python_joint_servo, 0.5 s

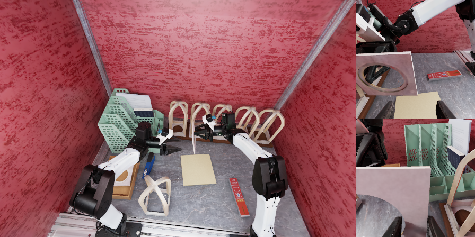R joints 15 120 97 -11 -71 -31, 451 -22 229, 1 98 -19, 100 -2 -3, 27. L joints -13 91 56 20 74 18, 336 66 253, 6 -100 -8, -100 -5 -6, 45. Camera -78 53 872, 69 4 -72, 9 -100 3
right.servo_j([0.255, 2.092, 1.693, -0.197, -1.245, -0.542])
right.gripper.move(0.027)
left.servo_j([-0.221, 1.597, 0.982, 0.351, 1.284, 0.315])
left.gripper.move(0.045)

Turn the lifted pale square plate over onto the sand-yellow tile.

right.servo_j([0.272, 2.165, 2.069, -1.049, -1.010, -1.027])
right.gripper.move(0.000)
left.servo_j([-0.085, 1.511, 1.109, -0.788, 1.141, 1.174])
